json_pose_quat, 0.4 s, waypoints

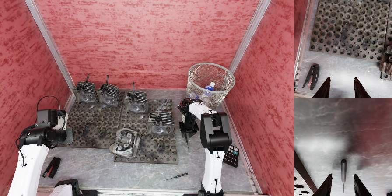R 342 -261 24, -19 -2 -98, 5 -100 1, 32. L 218 344 206, 48 8 -87, 16 -99 0, 36. Camera -134 -41 882, 67 2 -74, 3 -100 0
{"right": {"position": [0.342, -0.261, 0.024], "rotation": [0.006, 0.995, 0.027, -0.095], "gripper": 0.032}, "left": {"position": [0.218, 0.344, 0.206], "rotation": [0.019, -0.965, -0.078, -0.250], "gripper": 0.036}}

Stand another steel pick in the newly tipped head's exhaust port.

{"right": {"position": [0.342, -0.262, 0.012], "rotation": [0.005, 0.995, 0.024, -0.094], "gripper": 0.030}, "left": {"position": [0.218, 0.344, 0.205]}}
